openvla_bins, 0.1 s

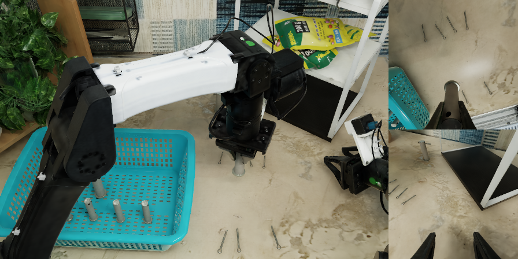R 310 58 843, -44 -26 86, 87 -36 34, 50. L 89 51 748, 6 61 79, 92 29 -28, 19. Camera 713, -2 -69 -72

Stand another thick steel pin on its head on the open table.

128 128 128 128 128 128 137 138 137 138 128 123 122 0
